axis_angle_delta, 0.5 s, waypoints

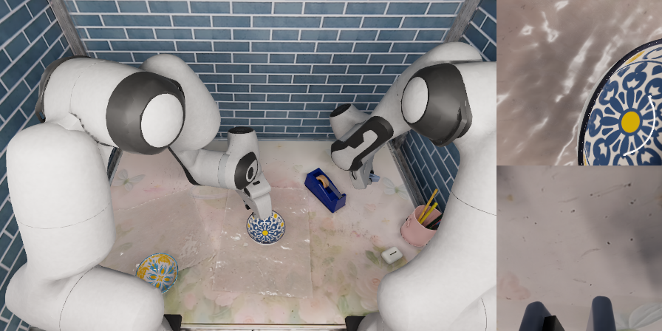R 487 -374 84, -24 -51 -82, 91 -41 -1, 30. L 358 32 69, -29 -11 -95, -83 -47 31, 37. Camera -142 41 863, 65 0 -76, 1 -100 0

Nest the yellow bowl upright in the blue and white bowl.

right position: 7.2 1.4 -2.2; rotation: 0.03 0.11 0.99 11.3; gripper: 2.2
left position: -2.0 6.5 2.8; rotation: 0.58 0.34 -0.74 10.2; gripper: 4.0
